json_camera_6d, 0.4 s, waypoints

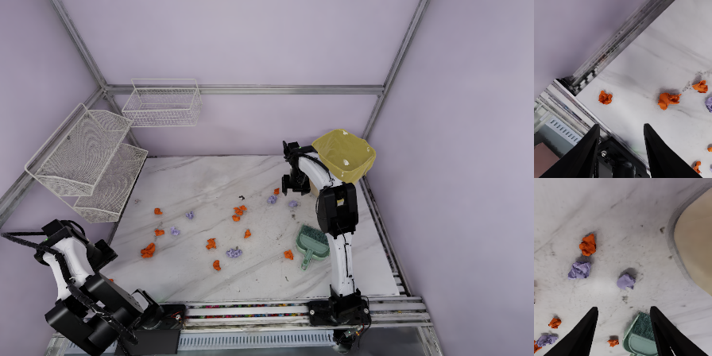R 115 64 984, -3 58 81, 100 1 3, 64. L -537 284 760, -17 52 84, 65 -58 49, 52. Camera 897, 2 -63 -78
{"right": {"position": [0.115, 0.064, 0.984], "rotation": [-0.013, -0.812, 0.583, 0.999, 0.008, 0.033], "gripper": 0.064}, "left": {"position": [-0.537, 0.284, 0.760], "rotation": [-0.742, -0.628, 0.236, 0.649, -0.582, 0.490], "gripper": 0.052}}

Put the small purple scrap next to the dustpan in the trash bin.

{"right": {"position": [0.119, 0.086, 1.008], "rotation": [-0.013, -0.779, 0.627, 1.000, -0.001, 0.020], "gripper": 0.064}, "left": {"position": [-0.537, 0.284, 0.760], "rotation": [-0.741, -0.628, 0.237, 0.650, -0.582, 0.489], "gripper": 0.052}}
